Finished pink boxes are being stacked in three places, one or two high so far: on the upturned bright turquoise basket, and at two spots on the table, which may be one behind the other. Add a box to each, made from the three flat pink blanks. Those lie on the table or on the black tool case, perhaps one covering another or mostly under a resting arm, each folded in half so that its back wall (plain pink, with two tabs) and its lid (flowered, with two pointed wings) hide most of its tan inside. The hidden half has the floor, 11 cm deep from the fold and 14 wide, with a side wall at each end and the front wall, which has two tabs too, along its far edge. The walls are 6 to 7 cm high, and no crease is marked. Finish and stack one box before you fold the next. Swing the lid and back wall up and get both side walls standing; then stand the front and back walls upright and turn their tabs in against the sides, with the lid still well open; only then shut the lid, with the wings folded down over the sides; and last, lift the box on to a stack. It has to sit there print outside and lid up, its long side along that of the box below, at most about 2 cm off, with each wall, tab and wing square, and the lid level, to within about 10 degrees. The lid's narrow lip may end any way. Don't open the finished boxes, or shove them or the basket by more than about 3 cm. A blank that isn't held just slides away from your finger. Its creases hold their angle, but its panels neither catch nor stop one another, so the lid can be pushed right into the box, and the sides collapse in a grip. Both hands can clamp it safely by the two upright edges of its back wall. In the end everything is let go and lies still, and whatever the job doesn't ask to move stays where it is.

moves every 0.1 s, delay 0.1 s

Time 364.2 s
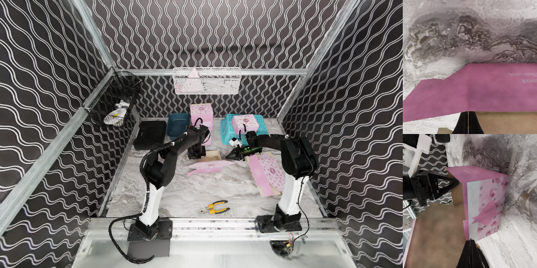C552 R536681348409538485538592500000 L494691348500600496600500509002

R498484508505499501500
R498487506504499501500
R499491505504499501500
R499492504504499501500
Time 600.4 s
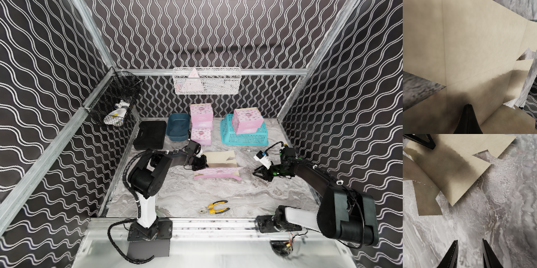C552 R574685327440576525567530568027 L512700340564576508575435511000

R488504521476518498500 L498502498
R485503519476519498500 L499502498
R482504516475520499505 L499502498
R482504515474521498505 L498502498
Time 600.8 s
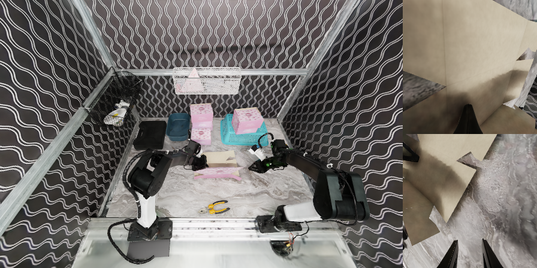C552 R570687334444581516576542550028 L512700340564576508575435511000

R482504513475520498505 L499502498
R484503512477518498500 L499502498
R488503508480516499500 L499502498
R491502506483513499500 L499502498
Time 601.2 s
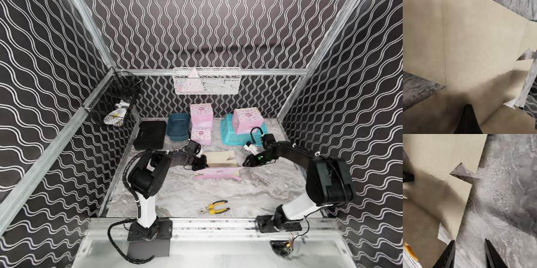C552 R564688340447585508582549529034 L512700340564576508575435511000

R493502504485511499500 L499502498
R493501504487509499500 L499502498
R494501504489507499500 L499502498
R494501504489507499500 L499502498
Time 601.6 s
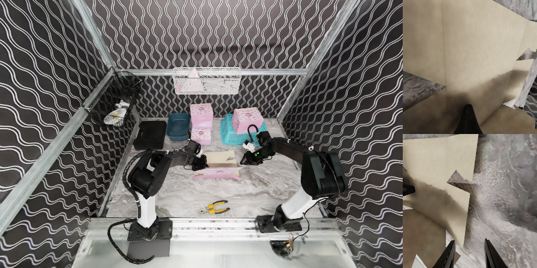C552 R561689342448585503585551514034 L512700340564576508575435511000

R494501504490506499500 L499502499
R495501503491505499500 L499502499
R497501501493504499500 L499502498
R499501499494502499500 L499502498
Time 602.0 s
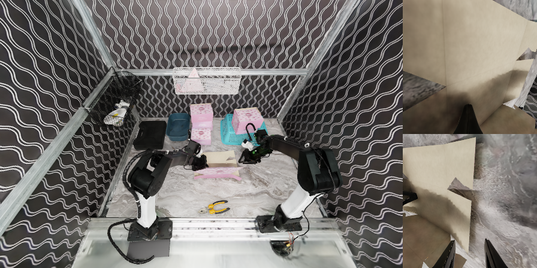C552 R559689344448585501585552507034 L512700340564576508575435511000

R500500499496502499500 L499502499
R500500499496501499500 L499502498
R500500500497501499500 L499502498
L499502499
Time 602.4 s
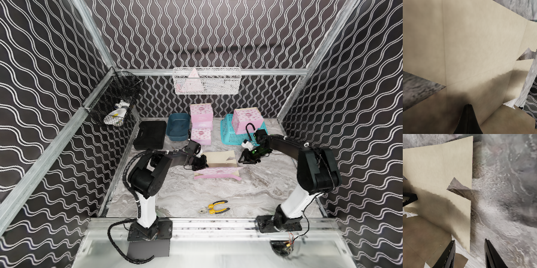C552 R559689344448586499586552505034 L512700340564576508575435511000

L499502498
L499502498
L498502499
L499502499
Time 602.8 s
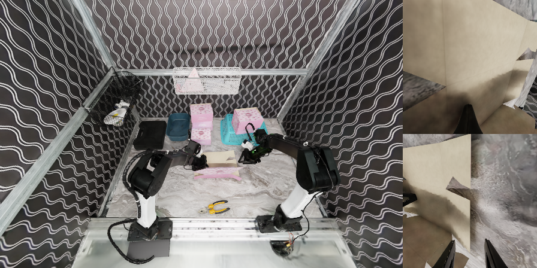C552 R559689344449586498586551503034 L512700340564576508575435511000

L499502498
L499502499
R495512503 L499502499
R490524506 L499502498
R486526503 L499502498
R486522498 L499502498
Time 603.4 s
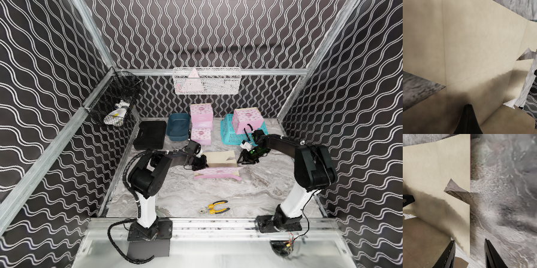C552 R557693344449586496586551503034 L512700340564576508575435511000

R482512495 L499502499
R478506495 L499502499
R485504496501502494500 L499502498
R495504494501503488500 L499502499
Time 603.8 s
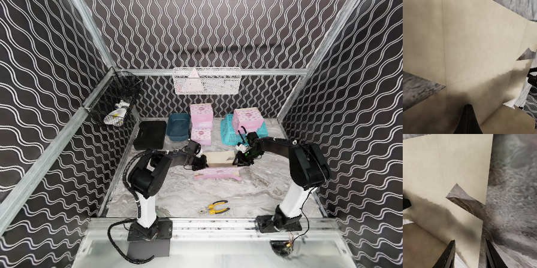C552 R551696343450586496586550505034 L512700340564576508575435511000

R500498494502503482493 L499502499
R500490495502503478493 L499502499
R495483499503502476491 L499502498
R492479502504503476495 L499502499
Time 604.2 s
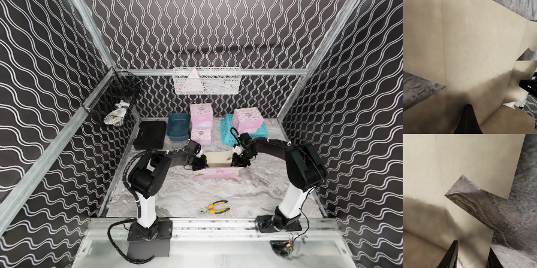C552 R548697341465594495594535505026 L512700340564576508575435511000

R491483501503503475493 L499502498
R493490497501504474495 L499502498
R499499496499504476488 L498488495499504501500
R505502497499505479490 L498473492499509501500
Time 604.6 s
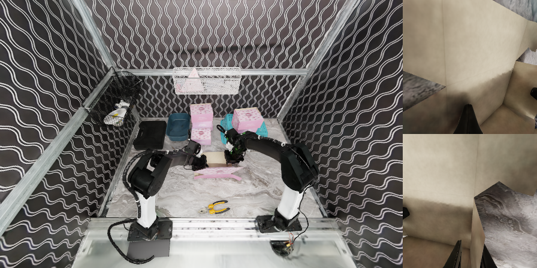C552 R540691343485599499599515508016 L512700340564576507575435511000

R511502498499505484495 L498469492499510501500
R510501500500504489492 L487462497501508500500
R507500500500503493492 L479453504504505497500
R503500501500502495500 L472445512507503495500
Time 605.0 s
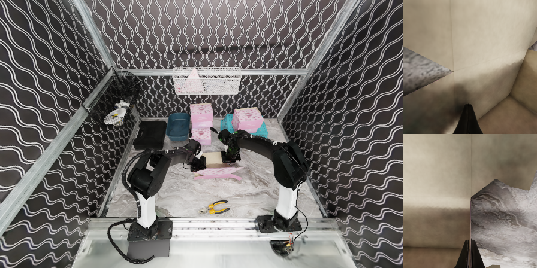C552 R539691342498600498600502505002 L508700335559581497581442511000

R502500501500501496500 L468445517509503493515
R503500501500501497500 L468450516511504492515
R504499500 L468459512510505492512
R504499500 L468466509510505495516
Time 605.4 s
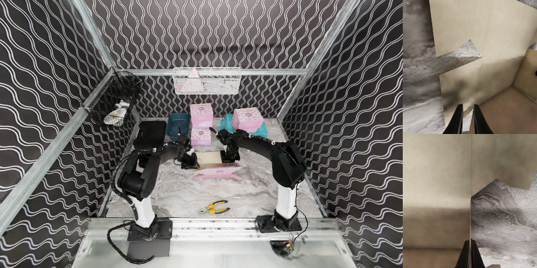C552 R539691343500600498600500505002 L494694337558582497581443513015

R504499500 L471470509510505498515
R504500500 L476471509511506499508
R504500500 L489476515512505498500
R504500500 L499479521512504498500
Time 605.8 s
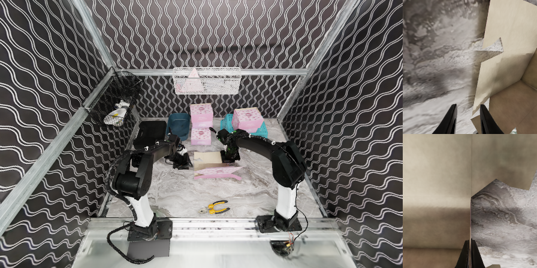C552 R539691343501600498600499505002 L484694336556583494582445513030

R503500500 L507482525513503497500
L508484526512502496500
L508488522511502496500
L509489520511502496500
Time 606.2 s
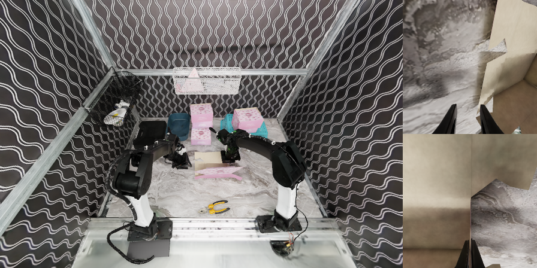C552 R540691343502600498600498504002 L483694337555583494583446512030

L510488519511502496500
L510489517511502496500
L509492514510501496500
L508491513509501496500
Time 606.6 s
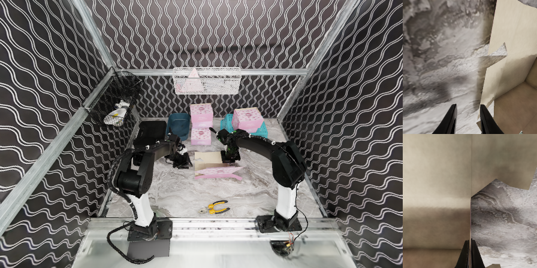C552 R540691343502600498600498504002 L484695338555583495583445510030

L507489513508500497500
L506486516508500496500
L506485515508500496500
L506485515508500496500
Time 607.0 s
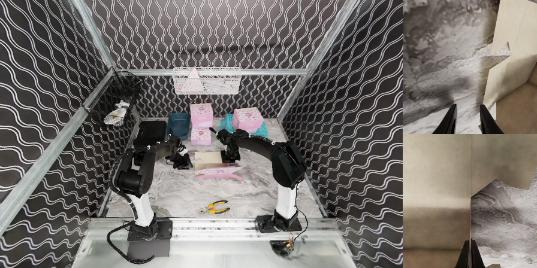C552 R540691343502600498600498504002 L484697338555583495583445509030

L506484515508500496500
L505485514508500496500
L505485511506500497500
L505486509505500497500
